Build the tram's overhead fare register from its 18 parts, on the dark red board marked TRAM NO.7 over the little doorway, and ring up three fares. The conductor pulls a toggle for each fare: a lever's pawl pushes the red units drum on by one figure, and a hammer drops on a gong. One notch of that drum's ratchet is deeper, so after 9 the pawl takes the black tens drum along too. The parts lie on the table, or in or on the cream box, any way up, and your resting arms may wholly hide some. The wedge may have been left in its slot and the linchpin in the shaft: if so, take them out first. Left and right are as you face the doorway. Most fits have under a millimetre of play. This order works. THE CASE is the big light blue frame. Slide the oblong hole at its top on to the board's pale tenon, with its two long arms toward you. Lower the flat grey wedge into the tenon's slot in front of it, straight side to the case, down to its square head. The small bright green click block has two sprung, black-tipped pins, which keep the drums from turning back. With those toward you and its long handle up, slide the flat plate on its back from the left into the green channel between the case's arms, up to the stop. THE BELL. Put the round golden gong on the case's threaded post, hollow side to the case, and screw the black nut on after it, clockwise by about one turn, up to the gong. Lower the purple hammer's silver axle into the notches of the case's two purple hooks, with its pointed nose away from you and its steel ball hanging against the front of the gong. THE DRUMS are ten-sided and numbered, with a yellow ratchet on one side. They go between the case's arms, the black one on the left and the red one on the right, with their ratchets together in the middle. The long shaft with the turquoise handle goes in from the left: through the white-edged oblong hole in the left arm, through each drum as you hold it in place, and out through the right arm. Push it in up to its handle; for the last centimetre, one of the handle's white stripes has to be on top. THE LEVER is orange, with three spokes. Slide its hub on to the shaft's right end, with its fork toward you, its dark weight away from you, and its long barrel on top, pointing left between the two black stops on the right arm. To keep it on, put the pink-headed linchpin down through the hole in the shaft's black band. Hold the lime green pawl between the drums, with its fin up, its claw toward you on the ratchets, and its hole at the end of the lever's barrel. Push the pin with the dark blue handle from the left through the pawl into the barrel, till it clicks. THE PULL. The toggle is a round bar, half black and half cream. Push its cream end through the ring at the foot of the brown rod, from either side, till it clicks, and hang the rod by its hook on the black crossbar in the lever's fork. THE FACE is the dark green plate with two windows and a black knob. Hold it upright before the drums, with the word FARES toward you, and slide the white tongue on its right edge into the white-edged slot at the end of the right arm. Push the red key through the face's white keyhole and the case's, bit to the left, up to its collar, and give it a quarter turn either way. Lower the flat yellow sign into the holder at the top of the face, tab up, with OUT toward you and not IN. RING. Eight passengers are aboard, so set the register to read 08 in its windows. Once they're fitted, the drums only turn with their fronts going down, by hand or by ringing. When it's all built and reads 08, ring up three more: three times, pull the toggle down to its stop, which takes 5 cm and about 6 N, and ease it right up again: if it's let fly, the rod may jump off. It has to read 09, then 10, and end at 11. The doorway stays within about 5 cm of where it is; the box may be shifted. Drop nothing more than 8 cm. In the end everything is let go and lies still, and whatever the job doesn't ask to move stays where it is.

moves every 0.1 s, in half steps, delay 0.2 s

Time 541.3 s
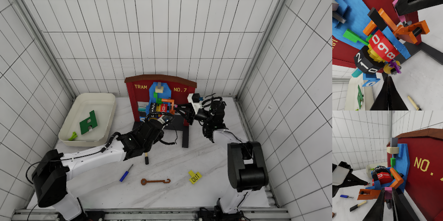C550 R510656388408499539539502592013 L486669374515545588570558459000

R504498501
R504498501
hold
R504498501
R502496501
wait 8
R501502498500490500490
R501506498498480499490
R502508501498470499490
R498512501496464499490
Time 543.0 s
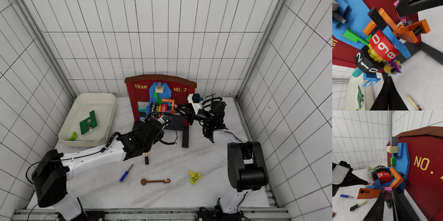C550 R511656388408499538538502592013 L486669374515545588570558459000

R496512499496462499490
R497506497500462500490
R497504497502472501490
R497504497502482501490
R497506497502492501490
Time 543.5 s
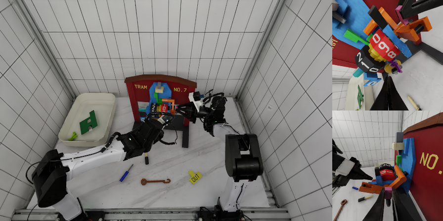C550 R511658388402500518518504598013 L486669374515545588570558459000

R498508499
R498512501
R498514501
R498514501
R498514501
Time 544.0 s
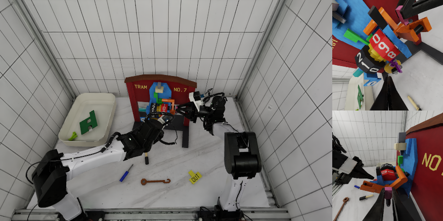C550 R511658388401499515515503599013 L486669374515545588570558459000

R498510501500496500490
R498506501502498499490
R498506501
R498506501
R498506501
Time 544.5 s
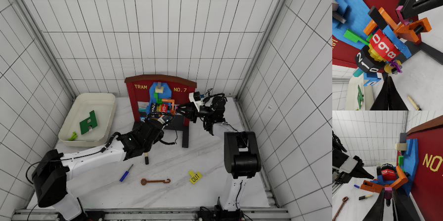C550 R511658388401499514514501599013 L486669374515545588570558459000

R499506502
R499506502
R499506502
R499506502
R499506502
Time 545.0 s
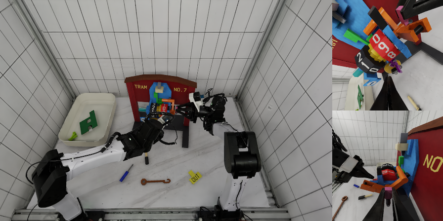C550 R511659388401499514514500599013 L486669374515545588570558459000

R499504502
R499504502
R499504502
R499504502
R500504500
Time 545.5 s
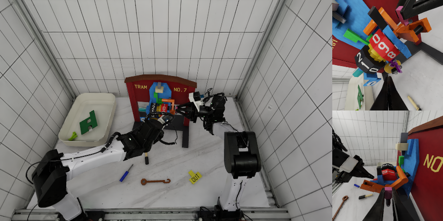C550 R511659388401500513513500599013 L486669374515545588570558459000

R500504500498500501524
R500504500498498501524
R498504499498498501520
R497494497
R498484493508500500500
R498484493508500500500
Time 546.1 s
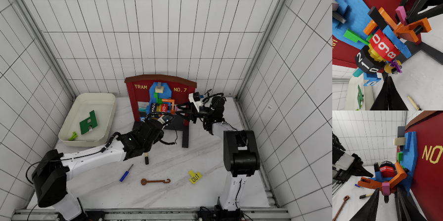C550 R511661389401500514514505599036 L486669374515545588570558459000

R498484493508500500500
R497484495508500500500
R497484495508500500500
R499486496
R499488496
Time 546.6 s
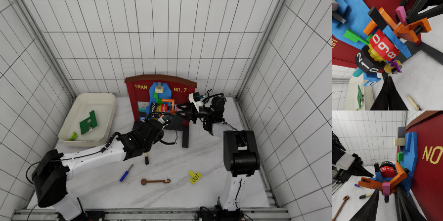C550 R511661389401500514514504599036 L486669374515545588570558459000

R499490496
R499496498
hold
hold
hold
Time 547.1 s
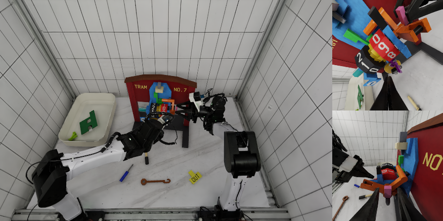C550 R511659388401499514514501599036 L486669374515545588570558459000

R513500497 L499492481500502500530
R529500493 L498484464500502500530
R542496491 L478480444495498503520
R555490488 L456476427491492504500
R541486488 L452484441491490504500
R526472480496500499500 L429498457487484509500
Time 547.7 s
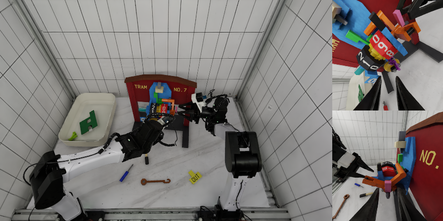C550 R515660387401499515515501599036 L485667371515546587569558457029

R516458473494500500500 L411512471483480516500
R517448467492502500500 L395516473480478519500
R516466480491502502500 L414510480486482515500
R515468477483506501500 L411504492488482513500
R512466470477508502500 L409506500486480515500
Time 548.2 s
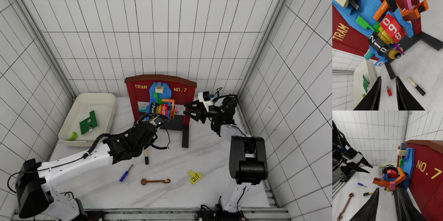C550 R519653383401499514514499599036 L476664364509553584569558456029

R514450458476510504500 L397506505483478516500
R512456472483510501500 L423502499487484511500
R514464473478514504500 L427498500485488508500
R516472473467518505500 L427496502483488508500
R517462461465522505500 L412498511481484509500
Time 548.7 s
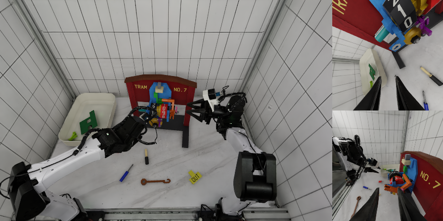C550 R521641374401500517517502599036 L458665366492561579569561460029

R514468473472518505500 L435498503485490508500
R511480476470520504500 L437504501483492508500
R511498482462522504500 L432508504479492509500
R513500477457526507500 L416506512477486508500
R511502482466522503500 L438506508481490507500
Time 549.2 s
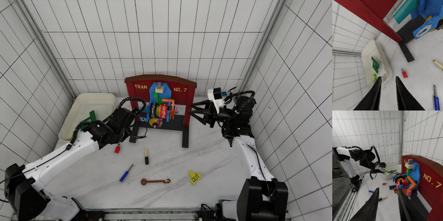C550 R523632365403500524524511597036 L446665369483566573570560461029

R508510488466522503500 L443520505478492506500
R507520496462524504500 L438528506473492507500
R505520491460526503500 L422526512471488507500
R504516493468520504500 L442520507478492504500
R504520495468520504500 L445522503477494502500
